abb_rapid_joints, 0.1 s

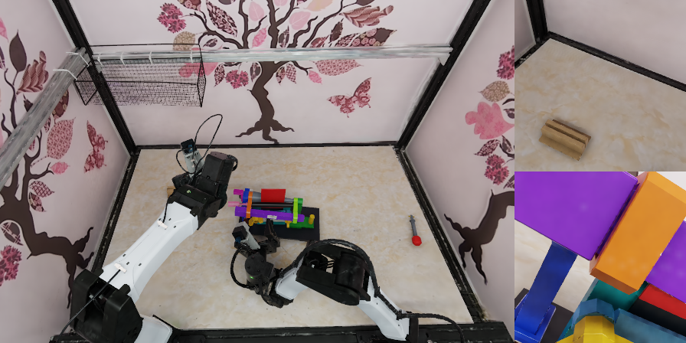R joints 67 133 59 72 69 -27, 321 55 86, 100 -4 -1, -3 -87 48, 75. L joints -29 83 73 -31 -46 -35, 393 226 273, 81 39 -44, 45 -89 5, 83. Camera -126 64 894, 64 -1 -77, -3 -100 0
T_ROB_R: MoveAbsJ [66.9,132.9,58.8,72.4,69.1,-27.4], vmax, fine, tool0;
T_ROB_R: g_MoveTo 75.0;
T_ROB_L: MoveAbsJ [-29.2,82.9,73.4,-31.0,-46.2,-34.8], vmax, fine, tool0;
T_ROB_L: g_MoveTo 83.2;

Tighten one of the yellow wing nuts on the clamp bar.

T_ROB_R: MoveAbsJ [66.0,133.0,59.9,70.8,67.4,-26.6], vmax, fine, tool0;
T_ROB_R: g_MoveTo 75.7;
